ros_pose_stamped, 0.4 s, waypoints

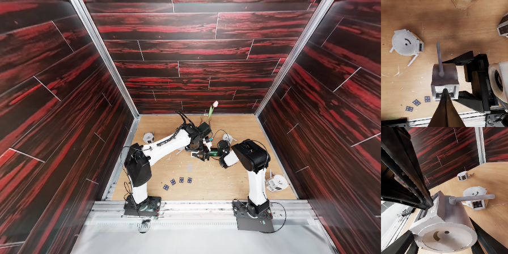R 294 15 99, 0 100 -4, 89 -2 -45, 72. L 288 21 150, 23 -6 -97, -2 -100 5, 0. Camera -58 26 795, 63 4 -78, 5 -100 -1
right_pose: {position: {x: 0.2942, y: 0.0153, z: 0.0986}, orientation: {x: -0.613, y: -0.378, z: -0.365, w: 0.590}}
right_gripper: {position: 0.0719}
left_pose: {position: {x: 0.2879, y: 0.0215, z: 0.1500}, orientation: {x: 0.993, y: -0.008, z: 0.118, w: 0.028}}
left_gripper: {position: 0.0000}

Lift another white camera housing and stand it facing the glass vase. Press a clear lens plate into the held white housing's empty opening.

right_pose: {position: {x: 0.2944, y: 0.0150, z: 0.1105}, orientation: {x: -0.592, y: -0.392, z: -0.383, w: 0.590}}
right_gripper: {position: 0.0309}
left_pose: {position: {x: 0.2988, y: 0.0235, z: 0.1117}, orientation: {x: 0.991, y: -0.012, z: 0.112, w: 0.069}}
